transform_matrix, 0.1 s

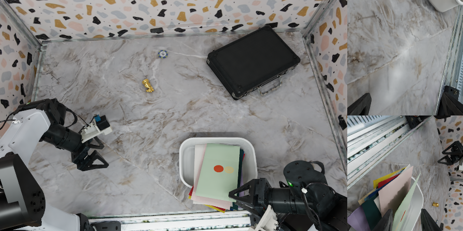R 77 -128 171, 11 79 -60, 45 50 74, 34. L 232 251 85, -23 -62 -75, -78 -33 52, 86. Camera 51 38 828, 38 -2 -93, -5 -100 0
right matrix: -0.889 0.446 0.108 0.077 0.348 0.504 0.791 -0.128 0.298 0.740 -0.603 0.171; gripper: 0.034
left matrix: 0.576 -0.783 -0.235 0.232 -0.709 -0.335 -0.621 0.251 0.408 0.524 -0.748 0.085; gripper: 0.086

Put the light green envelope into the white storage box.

right matrix: -0.898 0.428 0.100 0.077 0.326 0.495 0.806 -0.125 0.296 0.756 -0.584 0.174
left matrix: 0.577 -0.782 -0.235 0.232 -0.708 -0.335 -0.621 0.252 0.407 0.525 -0.747 0.084
